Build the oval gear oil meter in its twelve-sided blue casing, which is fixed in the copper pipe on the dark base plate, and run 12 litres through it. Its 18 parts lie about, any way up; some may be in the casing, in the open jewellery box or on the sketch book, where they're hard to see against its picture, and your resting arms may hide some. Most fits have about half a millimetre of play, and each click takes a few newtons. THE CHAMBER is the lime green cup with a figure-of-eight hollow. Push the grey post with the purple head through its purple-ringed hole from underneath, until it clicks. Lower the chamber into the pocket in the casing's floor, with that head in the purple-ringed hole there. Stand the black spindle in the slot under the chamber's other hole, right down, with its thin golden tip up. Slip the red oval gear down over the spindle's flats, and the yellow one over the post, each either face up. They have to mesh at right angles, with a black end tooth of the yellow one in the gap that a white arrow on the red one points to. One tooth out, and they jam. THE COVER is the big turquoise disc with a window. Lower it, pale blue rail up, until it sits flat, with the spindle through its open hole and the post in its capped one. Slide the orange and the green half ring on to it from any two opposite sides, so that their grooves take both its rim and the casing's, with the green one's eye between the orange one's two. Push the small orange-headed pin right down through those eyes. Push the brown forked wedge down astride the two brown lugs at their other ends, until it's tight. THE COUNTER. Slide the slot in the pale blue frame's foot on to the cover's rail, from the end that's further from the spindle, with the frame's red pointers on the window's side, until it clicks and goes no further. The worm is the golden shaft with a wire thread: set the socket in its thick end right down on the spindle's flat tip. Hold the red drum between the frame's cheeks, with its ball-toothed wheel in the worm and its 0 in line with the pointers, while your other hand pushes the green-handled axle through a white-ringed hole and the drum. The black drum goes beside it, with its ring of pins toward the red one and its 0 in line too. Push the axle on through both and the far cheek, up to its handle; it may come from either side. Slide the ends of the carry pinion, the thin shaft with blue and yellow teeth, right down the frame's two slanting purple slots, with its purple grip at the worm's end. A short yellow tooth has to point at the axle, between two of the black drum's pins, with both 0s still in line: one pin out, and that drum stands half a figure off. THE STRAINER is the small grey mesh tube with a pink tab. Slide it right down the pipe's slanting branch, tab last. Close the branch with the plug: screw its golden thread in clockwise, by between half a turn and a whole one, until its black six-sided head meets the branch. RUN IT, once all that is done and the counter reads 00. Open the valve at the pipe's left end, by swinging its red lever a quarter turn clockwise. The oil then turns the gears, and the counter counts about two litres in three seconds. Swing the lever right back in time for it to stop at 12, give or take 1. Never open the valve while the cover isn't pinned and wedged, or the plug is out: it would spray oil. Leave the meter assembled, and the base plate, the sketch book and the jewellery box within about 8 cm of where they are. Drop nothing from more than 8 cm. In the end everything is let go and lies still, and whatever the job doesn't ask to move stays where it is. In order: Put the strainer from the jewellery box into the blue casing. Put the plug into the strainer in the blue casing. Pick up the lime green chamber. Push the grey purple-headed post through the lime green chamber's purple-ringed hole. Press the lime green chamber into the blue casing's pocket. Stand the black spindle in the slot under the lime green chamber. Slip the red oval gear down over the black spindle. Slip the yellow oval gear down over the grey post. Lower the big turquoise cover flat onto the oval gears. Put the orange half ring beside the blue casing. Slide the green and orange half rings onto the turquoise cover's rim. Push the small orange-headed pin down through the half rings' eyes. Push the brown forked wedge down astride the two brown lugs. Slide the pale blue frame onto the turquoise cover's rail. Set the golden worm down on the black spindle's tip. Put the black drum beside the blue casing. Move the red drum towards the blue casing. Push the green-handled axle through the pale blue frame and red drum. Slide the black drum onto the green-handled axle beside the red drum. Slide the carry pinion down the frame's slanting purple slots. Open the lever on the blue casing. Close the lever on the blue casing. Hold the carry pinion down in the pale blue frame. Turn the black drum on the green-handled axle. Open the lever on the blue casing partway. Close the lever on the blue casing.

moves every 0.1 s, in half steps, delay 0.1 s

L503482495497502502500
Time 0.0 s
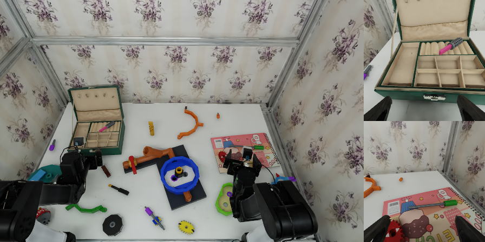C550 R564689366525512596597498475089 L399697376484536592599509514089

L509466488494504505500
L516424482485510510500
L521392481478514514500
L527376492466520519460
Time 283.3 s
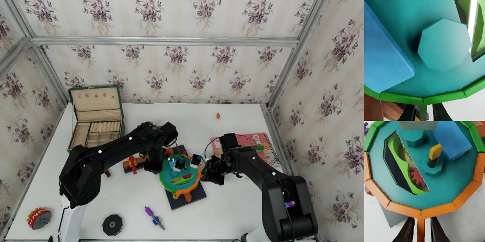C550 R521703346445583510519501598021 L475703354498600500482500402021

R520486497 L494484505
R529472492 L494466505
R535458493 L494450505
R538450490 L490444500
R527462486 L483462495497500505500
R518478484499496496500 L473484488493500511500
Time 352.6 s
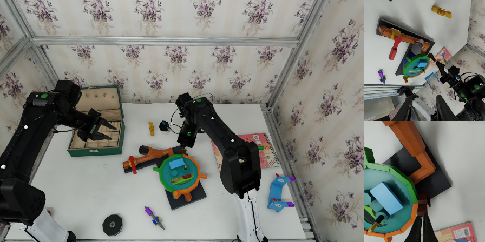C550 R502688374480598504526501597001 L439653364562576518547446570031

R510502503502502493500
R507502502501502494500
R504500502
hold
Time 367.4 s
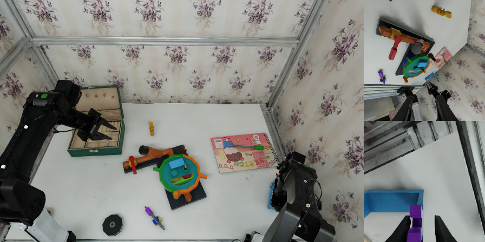C550 R591703316516598494459501409032 L439653364562576518547446570031

R501508504
R501506504
R500506503
R500506503497496502500
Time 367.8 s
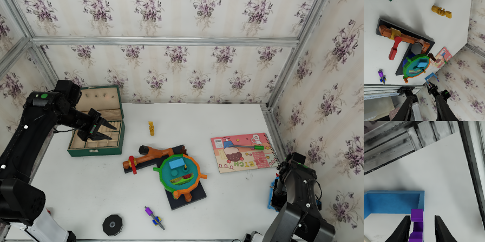C550 R591704316517598494459502409032 L439653364562576518547446570031

R500504503
hold
hold
hold
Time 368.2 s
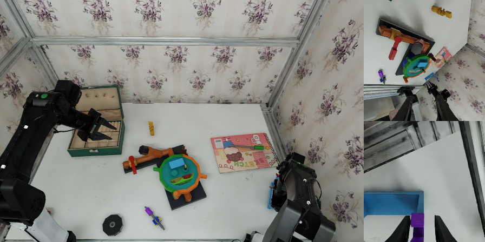C550 R591705316516598493460500408032 L439653364562576518547446570031

hold
hold
hold
R501498502502500499476
R501498502502500499476
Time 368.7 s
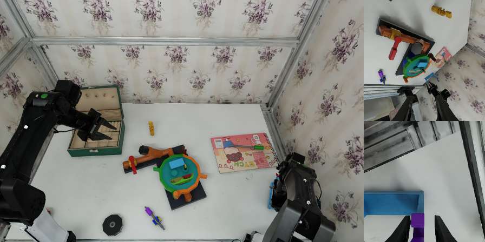C550 R591705316516598493460499408026 L439653364562576518547446570031

R501498502502500499488
hold
hold
hold
R501498502500500500492
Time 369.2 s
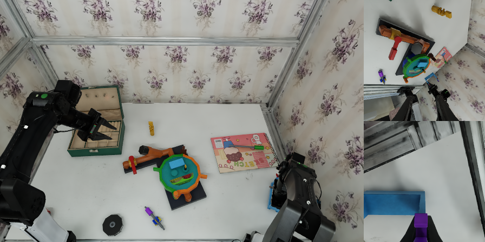C550 R591705316516598493460500408008 L439653364562576518547446570031

R501498502500500500492
R500498500500500500493
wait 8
R498480501 L502508480500502497500
R498458501 L505516461503504495500
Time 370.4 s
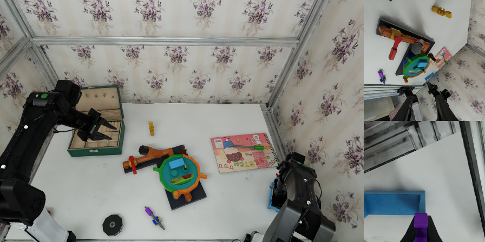C550 R591704316516598493460500408008 L439653364562576518547446570031

R484450492500488500493 L507524434505506491500
R467454477501478502493 L510516419510510487500
R456468466500474503493 L512504427515510486500
R444470465498468504493 L513506432516510485500
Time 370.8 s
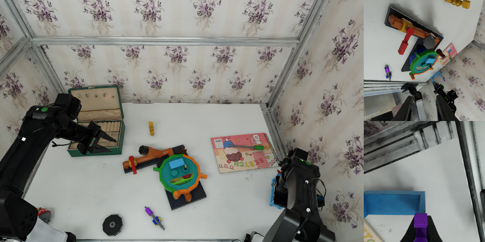C550 R590696316518598496465503406008 L440659353565575514547447571031

R433476466496464508493 L513514432515510483500
R433482469495464509493 L512516435512510486500
R427482468495464509493 L513514432513510485500
R422480472496464508493 L514514430513510485500
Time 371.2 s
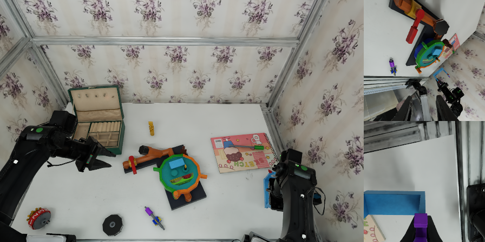C550 R582690313519598501482504402008 L441663341569571514546442567031

R426480477496468508493 L513516432512510486500
R423478479498468507493 L512514437510510484500
R419474485498470507493 L513514442512510486500
R425474488501474507493 L512512450509510488500
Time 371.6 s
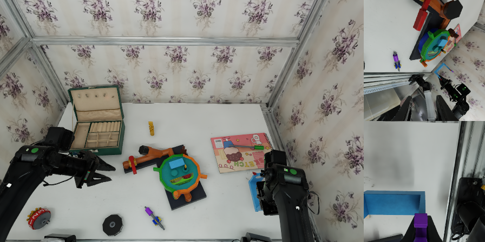C550 R571686310517598504505503400008 L442667330574566514545437563031

R424474491501478507493 L509504470507508489500
R423476492501480504493 L507496487507506492500
R424478494501480504493 L508498494503504495500
R425478498500482503493 L505500493
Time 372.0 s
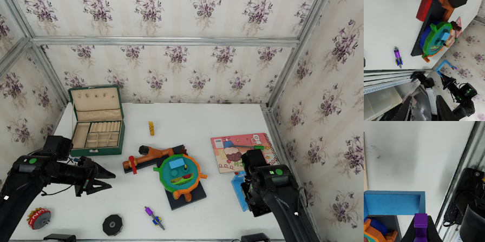C550 R558681310515598509526505403008 L443668326576563514544434560031

R423480502498482504493 L503500495
R424482504498482501493 L503500495
R422484508500482503493 L503500495
R421484509498480501493 L503498498
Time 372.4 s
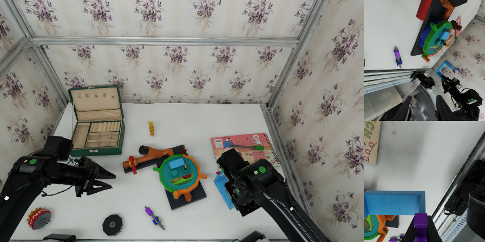C550 R545677311513598512542506409008 L443668325577563513544433560031

R425484511501480502493
R423484515501478502493
R421486519501476502493
R422488520502476499493
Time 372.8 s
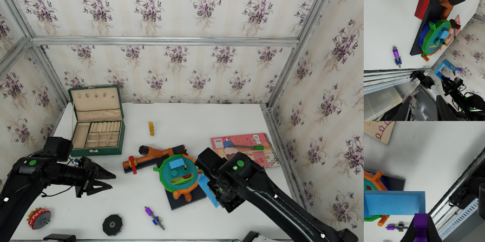C550 R533674313511598514556505417008 L443668325577562514544432559031

R420490525503474500493
R417490527503470500493
R425492528503470500493
R421494532504466499493
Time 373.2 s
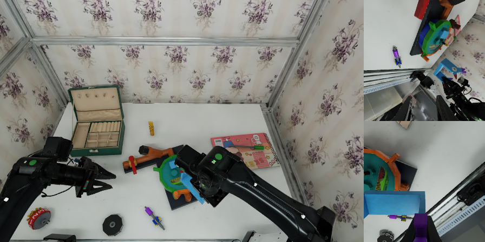C550 R520672316509598515567505426008 L443667325577562514544432559031

R420496535504462499493
R426496532504466499493
R426498538504462499493
R422500540503460498493
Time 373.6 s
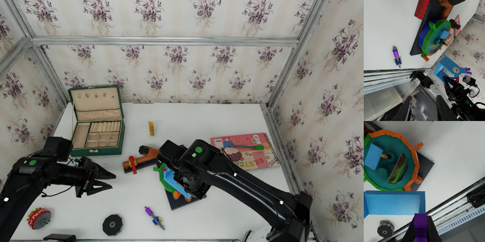C550 R508670321507598517579505439008 L443667325577562514544432559031

R433502537503464498493
R430506540503460498493
R429506543503454498493
R442504536503462498493
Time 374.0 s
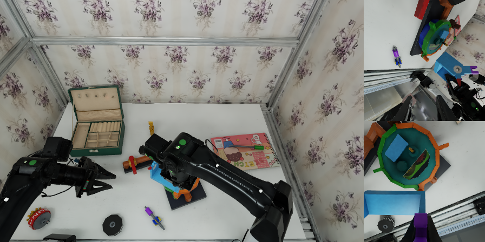C550 R498670327505598518588505453008 L443667325577562514544432559031

R441510541503458498493
R442514546502456496493
R438518557500448497493
R441526561499446496493
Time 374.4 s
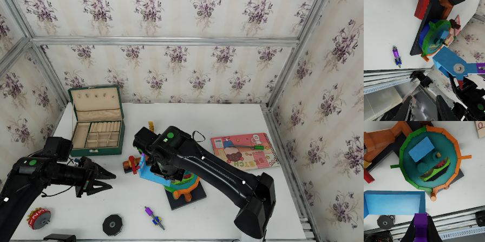C550 R489670333502598520596504473008 L443667325577562514544432559031

R454532561499444496493
R460534562498442497493
R469536557497444500493
R474534554496446501493
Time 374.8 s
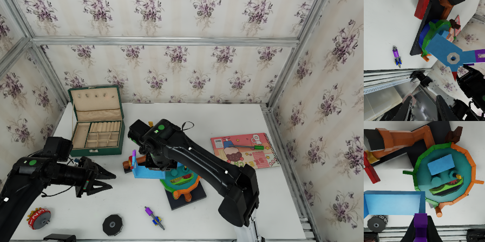C550 R484674342502598520600499498008 L443667325577562514544432559031

R478532543497454502493
R482528535498462504493
R484526528497468505493
R486526524497474505493
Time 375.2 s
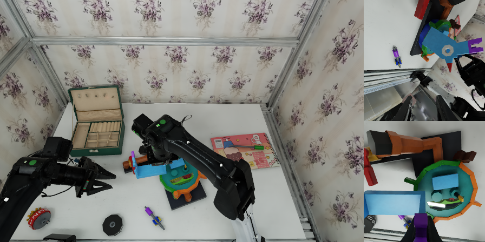C550 R484677349500598519598497518008 L443667325577562514544432559031

R488530520495478504493
R488530517495482504493
R490532513495482504493
R491532512495484504493
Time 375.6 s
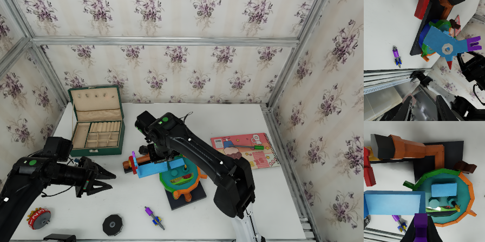C550 R484678352498598519596497527008 L443667325577562514544432559031

R493534511494486502493
R489528509495490504493
R487524505494494505493
R487524503494496505493
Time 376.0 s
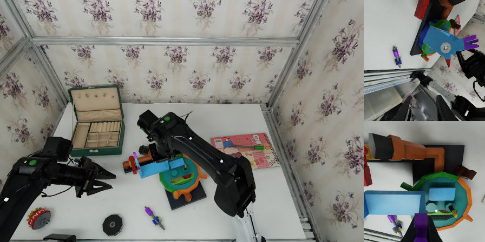C550 R485680354498598518594496533008 L443667325577562514544432559031

R487524500494496505493
R487522500495498504493
R487522500495498504493
R490520500
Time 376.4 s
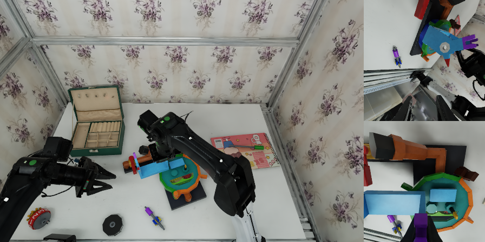C550 R485680354497598518594497534008 L443667325577562514544432559031

R492514499
R494506499
hold
hold
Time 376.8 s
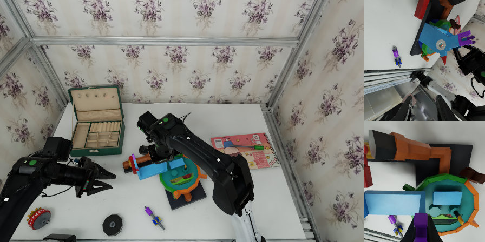C550 R483683354496599516594499534008 L443667325577562514544432559031

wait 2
R507506502
R511512504
R514516505
R513510507
R508500507
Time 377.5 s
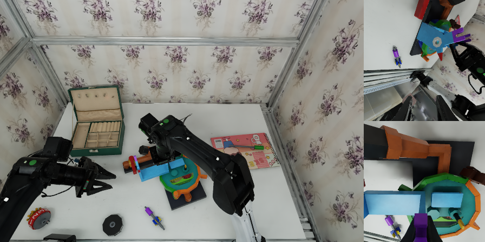C550 R485686354497599514594498534008 L443668325577562514544432559031

R508494507504500505493
R511498507505500503493
R511498507
R511498507
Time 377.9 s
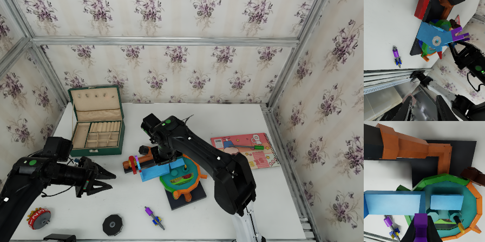C550 R485687354495599514594500534008 L443668325577562514544432559031

R509498505
R508498507
R508498507
R508498507
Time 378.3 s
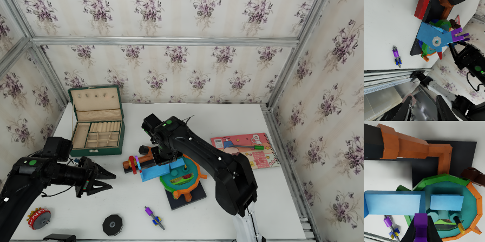C550 R486687354495599514594500535008 L443668325577562514544432559031

R508498507
R509498505
R508498504
R507498502
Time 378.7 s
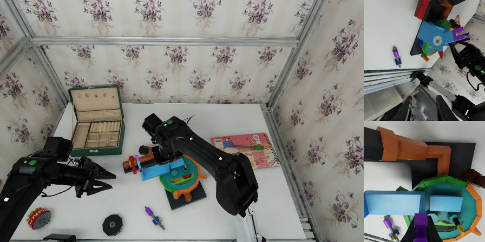C550 R486687355494599515594501534008 L443668325577562514544432559031

R506498501
R504498499
R503498498
R503498498
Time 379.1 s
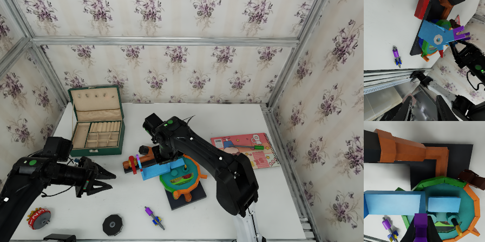C550 R486687356494599516594500534008 L443668325577562514544432559031

R502498496
R502498496
R502498499
R502498499
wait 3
R503494498500502500493
R505490496
R505490496
R503492495
R502492496
